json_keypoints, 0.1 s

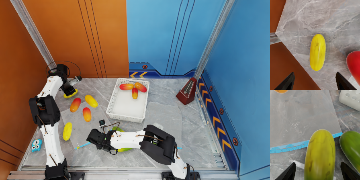R 207 107 41, 49 20 -85, 35 -94 -2, 81. L 544 418 103, 38 22 -90, -65 -63 -42, 76. Camera -136 -58 890, 65 -1 -76, 0 -100 1
{"right": {"points": [148.1, 82.7, 142.2, 189.6, 153.8, 41.3, 225.0, 59.4, 39.7]}, "left": {"points": [498.3, 392.2, 210.6, 512.6, 388.1, 82.3, 574.9, 448.1, 122.9]}}

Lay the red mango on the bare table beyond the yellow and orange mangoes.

{"right": {"points": [146.2, 81.6, 152.3, 187.7, 152.9, 51.5, 223.6, 57.9, 50.3]}, "left": {"points": [495.9, 384.0, 214.5, 512.1, 379.2, 86.5, 573.3, 440.0, 127.6]}}
